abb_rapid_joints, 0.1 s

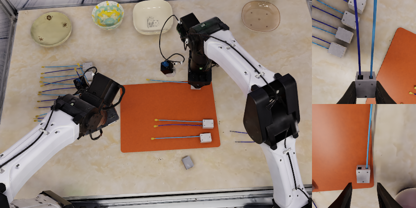R joints 28 138 122 -76 0 -60, 411 -88 47, 0 -2 -100, 100 -5 0, 42. L joints -27 83 52 -46 -13 -54, 273 203 83, 33 8 -94, 44 -89 8, 24. Camera 6 12 853, 37 4 -93, 1 -100 -4
T_ROB_R: MoveAbsJ [28.3,138.2,122.1,-76.2,0.4,-59.6], vmax, fine, tool0;
T_ROB_R: g_MoveTo 41.9;
T_ROB_L: MoveAbsJ [-27.4,82.7,52.0,-46.0,-12.8,-54.2], vmax, fine, tool0;
T_ROB_L: g_MoveTo 24.1;

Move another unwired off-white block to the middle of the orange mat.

T_ROB_R: g_MoveTo 42.7;
T_ROB_L: MoveAbsJ [-23.6,80.7,54.0,-51.1,-7.9,-64.9], vmax, fine, tool0;
T_ROB_L: g_MoveTo 0.0;
